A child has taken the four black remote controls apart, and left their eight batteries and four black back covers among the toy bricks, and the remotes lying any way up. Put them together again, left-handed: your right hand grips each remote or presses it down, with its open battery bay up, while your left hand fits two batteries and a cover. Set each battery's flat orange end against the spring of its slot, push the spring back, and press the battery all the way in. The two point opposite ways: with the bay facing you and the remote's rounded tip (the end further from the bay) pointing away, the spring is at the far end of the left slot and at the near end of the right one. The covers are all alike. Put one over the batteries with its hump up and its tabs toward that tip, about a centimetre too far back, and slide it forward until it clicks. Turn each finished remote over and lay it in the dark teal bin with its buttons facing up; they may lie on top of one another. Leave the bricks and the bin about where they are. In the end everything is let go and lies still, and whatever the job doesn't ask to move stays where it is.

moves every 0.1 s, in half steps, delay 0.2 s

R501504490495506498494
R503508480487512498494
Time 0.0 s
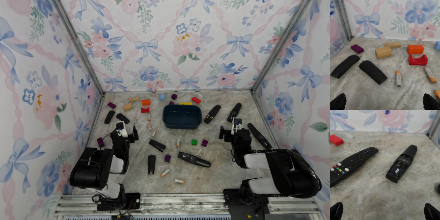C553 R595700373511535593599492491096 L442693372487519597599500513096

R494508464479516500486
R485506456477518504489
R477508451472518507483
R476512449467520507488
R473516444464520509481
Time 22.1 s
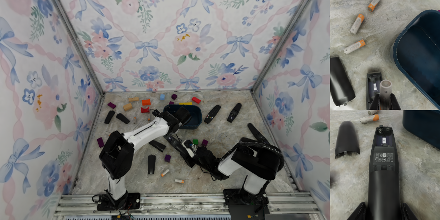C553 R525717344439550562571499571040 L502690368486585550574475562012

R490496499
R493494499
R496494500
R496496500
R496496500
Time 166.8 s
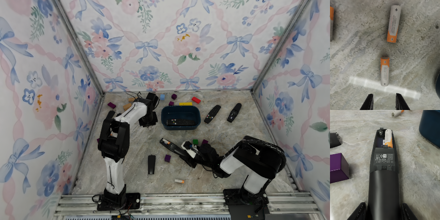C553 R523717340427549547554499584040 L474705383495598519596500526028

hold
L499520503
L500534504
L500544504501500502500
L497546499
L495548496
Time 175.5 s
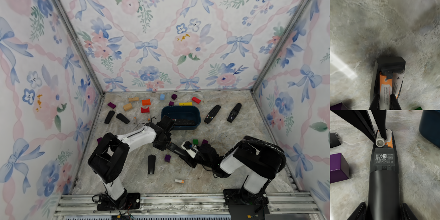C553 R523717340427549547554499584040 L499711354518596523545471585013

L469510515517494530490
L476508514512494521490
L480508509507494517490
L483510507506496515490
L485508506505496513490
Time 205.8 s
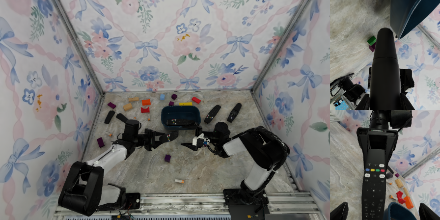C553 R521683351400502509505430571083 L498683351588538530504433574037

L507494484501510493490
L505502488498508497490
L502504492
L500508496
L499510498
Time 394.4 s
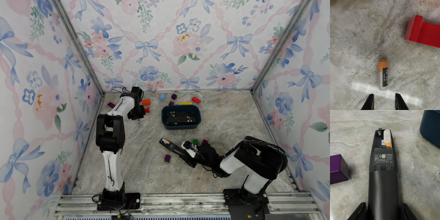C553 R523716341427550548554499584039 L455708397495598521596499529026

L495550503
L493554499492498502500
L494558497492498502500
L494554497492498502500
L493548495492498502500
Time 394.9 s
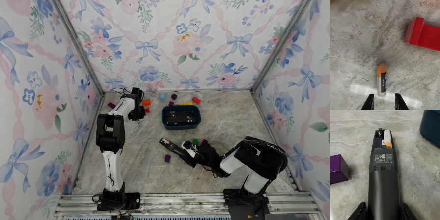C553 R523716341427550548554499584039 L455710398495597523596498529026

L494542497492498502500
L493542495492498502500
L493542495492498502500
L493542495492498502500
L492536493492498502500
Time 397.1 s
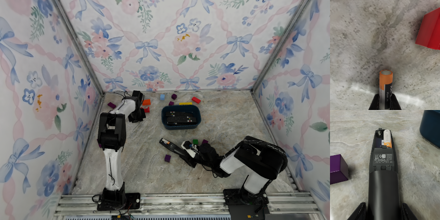C553 R523716341427550548554499584039 L454717398494598519596500529013

L504486495
L509472491499500498490
L529454475497490490490
L551436460496480481490
L569434443497468474490
L583436435497464470490
L570458441496468472490
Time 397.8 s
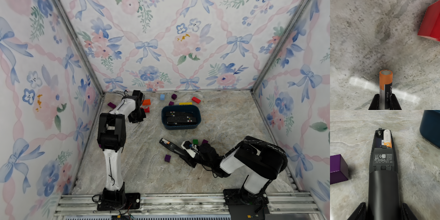C553 R523716341427550548554499584039 L458712394496599516593497537013

L568476437491466471490
L569484434490462469490
L563484440492466473490
L570474441493466472490
L575468442494464469490
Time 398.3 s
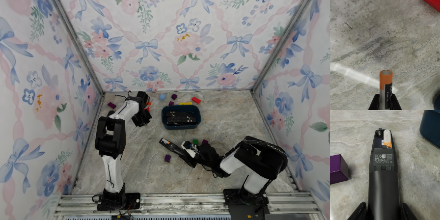C553 R523716341427550548554499584039 L469708383507599512582487555013

L568472449496468472490
L568472446495466471490
L571474442495462471490
L561478450494466473490
L565476448494466473490
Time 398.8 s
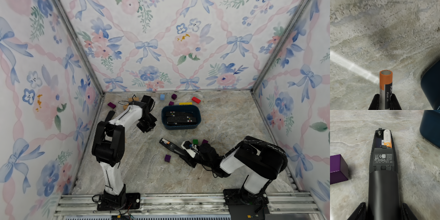C553 R523716341427550548554499584039 L479705374516598511570481569013

L567474444494462473490
L559478446495466478490
L566478442496470480490
L566480442496474481490
L564484442497476483490
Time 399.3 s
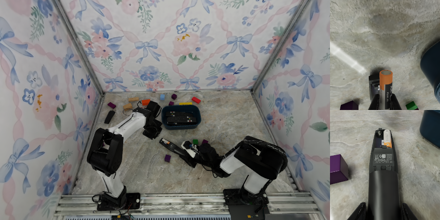C553 R523716341427550548554499584039 L490702362525596512551476583013

L558492447498482488490
L549502457499486489490
L530504472501490493490
L517510481502492495490
L510510490502494495490
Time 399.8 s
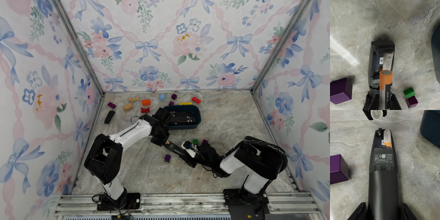C553 R523716341427550548554499584039 L501702352529595512543476587013

L508510493502496495490
L506512494
L506514494
L505518493
L505520493
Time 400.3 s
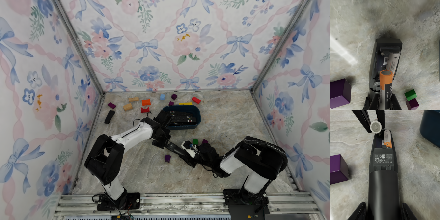C553 R523716341427550548554499584039 L501704352530595513540475588013

L505524493
L505520493
L503522494500502500490
L504526495
L503530496499500503490
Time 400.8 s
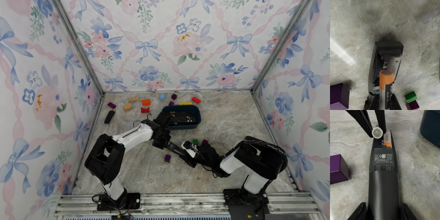C553 R523716341427550548554499584039 L502706353531594515540473588013

L502526495
L502520492
L501514490
L503514489
L501514490
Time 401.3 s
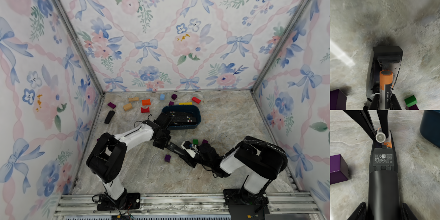C553 R523716341427550548554499584039 L502708354530594516539473588013

L503514489
L503512489
L502508495
hold
hold
hold
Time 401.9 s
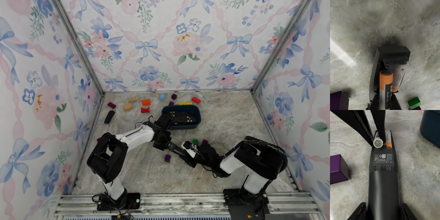C553 R523716341427550548554499584039 L502710352530594515540474588013

hold
L489508501502500508490
L479516507506498515490
L469516515511498519490
L466512517513496523490
L468512516511496519490
L464512518514496524490
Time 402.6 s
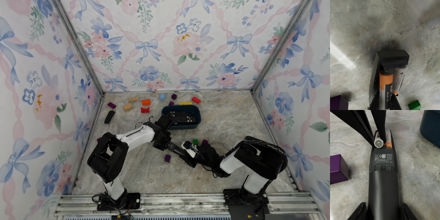C553 R523716341427550548554499584039 L501711353526595517541473587013

L463512516513496527490
L463512516513496527490
L463512516513496527490
L463512516514494529490
L470512512513496527490
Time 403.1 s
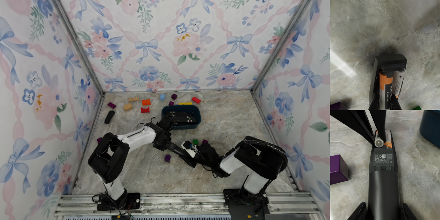C553 R523716341428550548554499584039 L500711354520595522543472586013

L473512508511496524490
L478512505506496519490
L481512504504496516490
L481510504503496514490
L482510505502496512490
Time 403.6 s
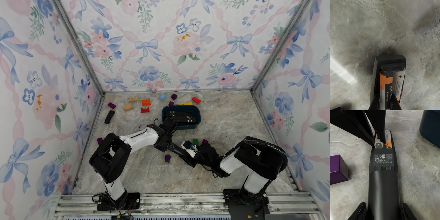C553 R523716341428550548554499584039 L500712354514596526546471584013

L482510505501496511490
L482508505501496511490
L482508505501496511490
L482508505501496511490
L482508505500496509490
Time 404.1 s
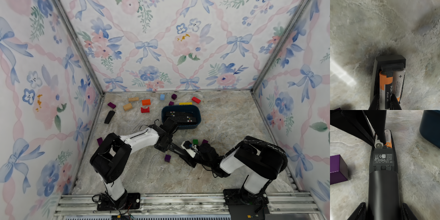C553 R523716341428550548554499584039 L500712354513595527546470584013

L484508504500498509490
L484508504501498506490
L484508504501498506490
L484506504501498506490
L484508504501498506490
L484506504501498506490
L484506504501498506490
L484506504501498506490
L484506504501498506490
L493502499499498503514
L503496496497500499508
L500484491497500499508
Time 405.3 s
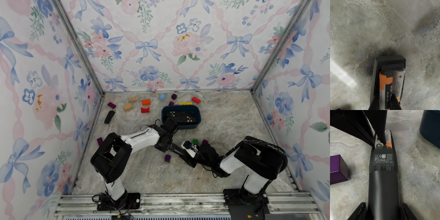C553 R523716341428550548554499584039 L500712354512596527546471584014

L500470488
L502466487488504500500
L505466488478508501500
L510466490470510500500
L512476489466512501500
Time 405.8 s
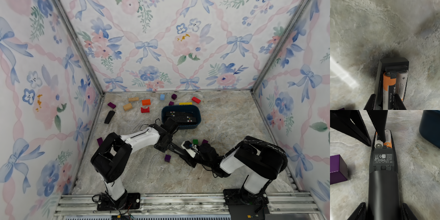C553 R523716341428550548555499584039 L499711353508596525546474585022

L512478480463514500500
L512476480463514500500
L510480481474512498486
L506486483483510498486
L506488478488508495493
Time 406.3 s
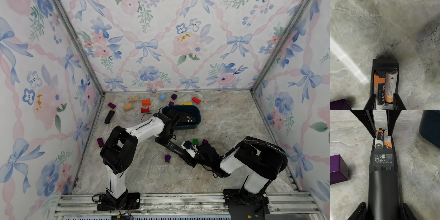C553 R523716341428550548555499584039 L499709357502599510550490586018

L511484483492506493500
L515482490495504491500
L516482491496504489500
L516482491496504489500
L517480493496504489500
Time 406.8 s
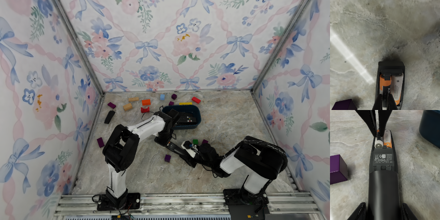C553 R523716341428550548555499584039 L498710355499600506551496586006

L517482493497504490500
L513482495498502492500
L509486495499502494500
L505490497
L503490498
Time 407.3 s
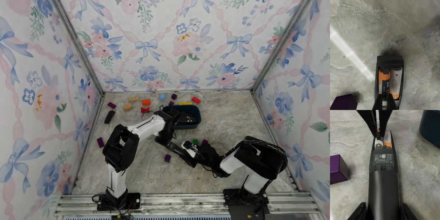C553 R523716341428550548555499584039 L499709355502600504552496585006

L501490502
L501492502
L501496502
hold
hold
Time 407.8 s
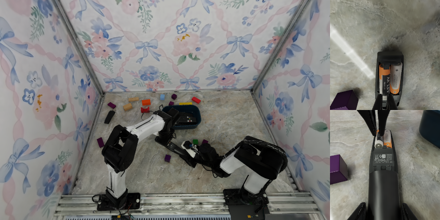C553 R523716341428550548555499584039 L500707354504600503553495585006

hold
L502506499
L504510495
L503518494
L502524495
L499528494499500503500
L499530494
L499530494497500504500
L498534492496500505500
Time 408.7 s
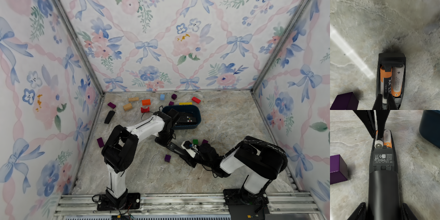C553 R523716341428550548555499584039 L500709354504600503553495585006

L498532492496500505500
L498532492496500505500
L498532492494500506500
L498530492494500506500
L498530492494500506500
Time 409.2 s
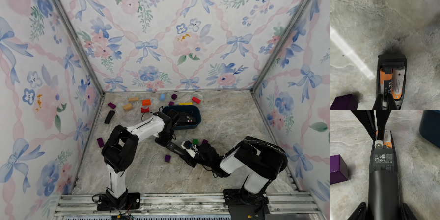C553 R523716341428550548555499584039 L500710354504600504553495585006

L498530492496500505500
L498526492496500505500
L497522490496500505500
L497516490
L497514490
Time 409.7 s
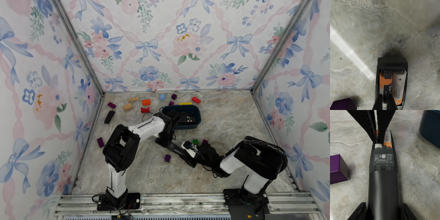C553 R523716341428550548555499584039 L500711354503600504553495585006

L497514490
L498514492
L498514492
L497514490
L497514490
L497514490
L497514490
L497514490
L490500494
L483486498497498506500
L460474511507506512505
L436462524516512516505
L432460526519514517500
L413456537529520518506
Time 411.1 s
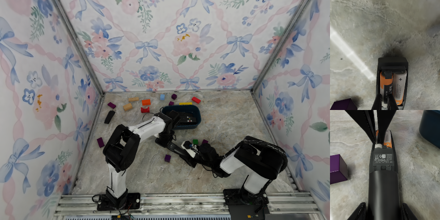C553 R523716341428550548555499584039 L499711354501600504555496583011

L403454547536526519506
L403452556544532517509
L410448568549536514506
L417448573552540512509
L422450578551540510506
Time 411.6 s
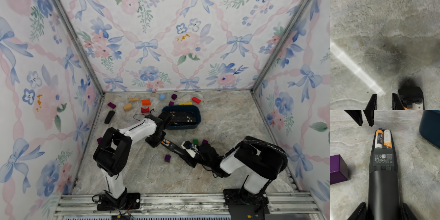C553 R523716341428550548555499584039 L483711356491599514565495576020

R496494497500498500490 L423450579553542509509
R493488492498496501490 L425448583554542511507
R486474492497482502490 L428446581556544510510
R477462492497468504490 L433442585558546509506
R467454498498452505490 L433440585559548508509
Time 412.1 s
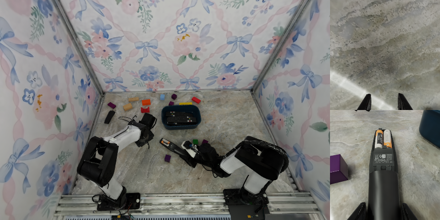C553 R523716340427550547554499584039 L466711362491594534581487558035

R459450504502444508490 L437438585561550507506
R453454501505438509490 L437434585562550509509
R450460493505436509490 L437430588564550512506
R463476486503448505490 L460426577554540511500
R467492491502452503490 L458424576556540515507
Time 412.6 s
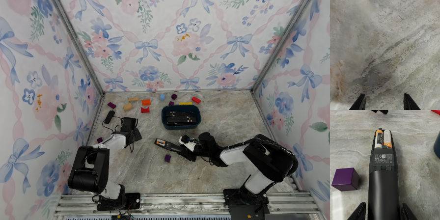C553 R518709343417549527533504594039 L450712368497585553592482535049

R469498497501452502490 L449424577559540515507
R473498501502462503490 L455432564550532511500
R472494507505460504490 L445436565550532516500
R472496504505456504490 L445436565553536516500
R475498505503462505490 L451440557547530515500
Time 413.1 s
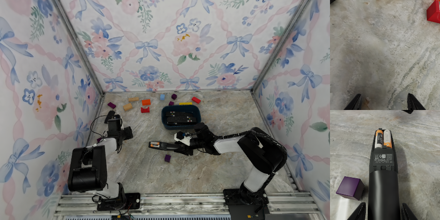C553 R512707346413548506510504599039 L439710375503574568597482515057

R473506508505462504490 L441438558550532516500
R472516507504460503490 L442430564555540517500
R474516507504466503490 L449430560552536515500
R482522505504474503490 L438422566553536516500
R488528500501480502490 L439410575556540515500
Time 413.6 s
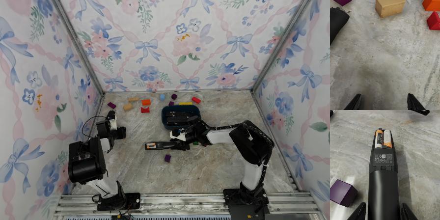C553 R507709351413548491490501600039 L428712380511564576599484498057

R485528502501484502490 L437410572554538516500
R488524502501488502490 L429424562545528516500
R493516499502492503490 L441432554537522516500
R495510498502494503490 L441438551532516516500
R494508501502494503490 L444444543528510517500
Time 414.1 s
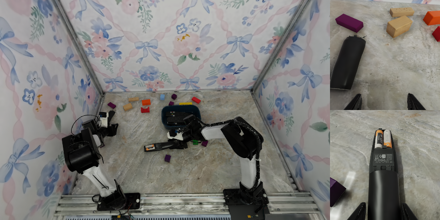C553 R505715353415551485483501599039 L415709389522551583597488481057

R494506501502496503490 L459448530524508514500
R494504501503496505490 L465454528521506513500
R494502501502496503490 L466456530520506512500
R496502500502496503490 L463456532520504512500
R496504500 L464456529520502512500
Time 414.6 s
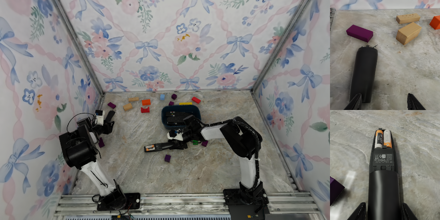C553 R505716353415551485483500599039 L409709393523548585597492478057

R496504500 L469452526520502512500
R496502500 L469452526518502513500
R496502497 L466452530518500513500
L464454529518500513500
L466458526518498513500
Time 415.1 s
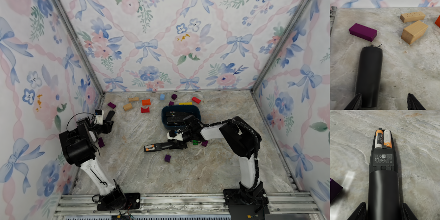C553 R504716353415550485482499598039 L407711395523548585597492478057

L469456522518498513500
L469452522518500513500
L469448522518500513500
L470448521518500513500
L470448521518500513500
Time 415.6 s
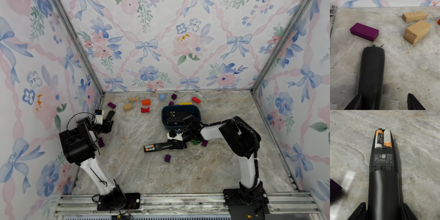C553 R504716353414550485482499598039 L406712396523548585597492478057

L472448520518500513500
L476452518516500512500
L486462512514500508500
L497472506510502506500
L500478504506502503500
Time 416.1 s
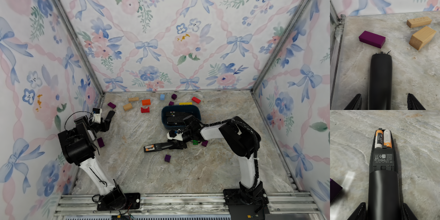C553 R504716353414549485482499598039 L403709397520545587598496479057

L501482502
L503486501
L502490499
hold
hold
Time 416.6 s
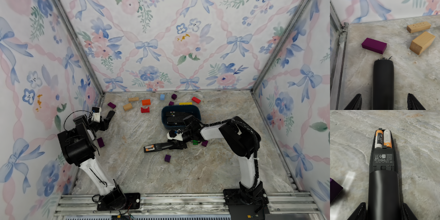C553 R504716353414549484482499598039 L403706398520543588598499478057

L501504497
L499504498
L499504498
L502504499
L502504499
L502504499
L502504499
L502504499
L500520509498498501500
L498532517
L497540523499496503500
L496540521
L501542518
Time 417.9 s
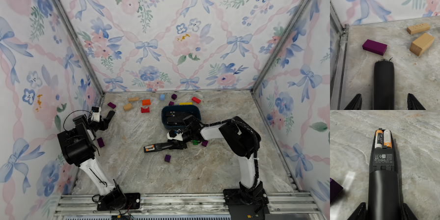C553 R504716353414549484481499598039 L402706399520542589598500478057

L504536519
L502534520500496500500
L501534518
L501534518
L503534517499498498500
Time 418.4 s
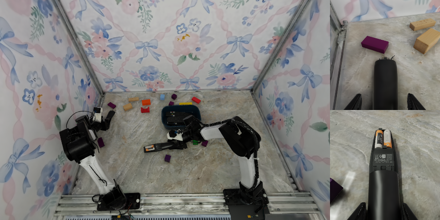C553 R504716353414549484481499598039 L402711401519542589598501479057

L503534517
L502530512
L503526510
L505520509
L504520507
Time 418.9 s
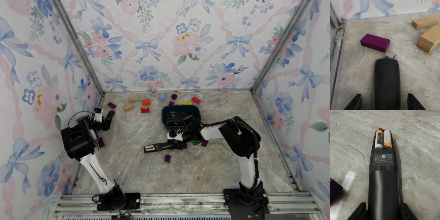C553 R504716353414549484481499598039 L402713403519542589598500479057

L504522507
L504522507
L503520505
L501512502
L497502502
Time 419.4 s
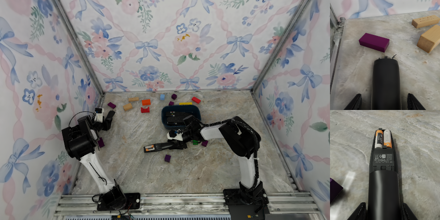C553 R504716353414549484481499598039 L403715403520542589598500479057

hold
hold
hold
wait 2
L502502499499500498460
L502502499499500498460
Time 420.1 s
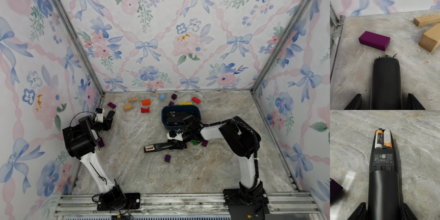C553 R504716353414549484481499598039 L403715404519542589598500480057

L502502499500500500462
L502502499500500500464
L500502500500500500464
L500502500500500500464
L507488496499502498490
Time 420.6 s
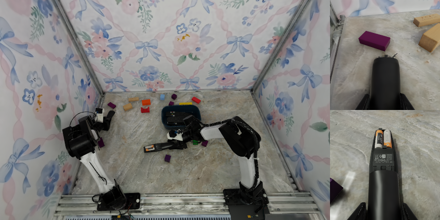C553 R504716353414549484481499598039 L403715404519542589598500480037

L514472492498504497490
L537460477500516496490
L559446462499528494490
L570440457502534495490
L578446447503542496490
L587460438501546497490
L579476440499542498490
L581480436499544498490
